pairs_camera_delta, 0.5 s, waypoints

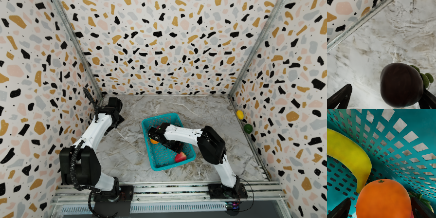R 76 236 863, 38 43 82, 80 29 -52, 88. L -319 102 814, -40 33 86, 63 -58 52, 93. Camera 857, 2 -64 -76

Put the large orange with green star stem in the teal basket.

R: position x=+4 y=+2 z=-2 rotation rx=-0.7 ry=+0.9 rz=-0.4 grip=+1 | L: position x=+2 y=-1 z=+0 rotation rx=+0.2 ry=+0.4 rz=+0.0 grip=+1
